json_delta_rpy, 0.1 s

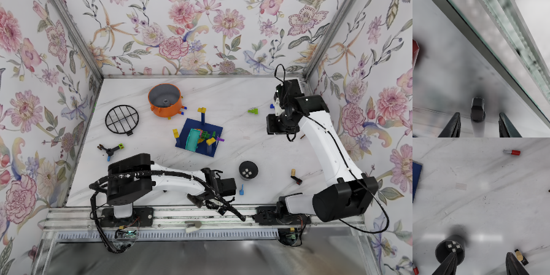R 271 -262 211, 30 1 -95, 2 -100 0, 49. L 92 27 16, 24 16 -96, -76 64 -9, 39. Camera -159 4 903, 50 -1 -87, -1 -100 0

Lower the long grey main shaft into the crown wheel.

{"right": {"grip": 0.52}}
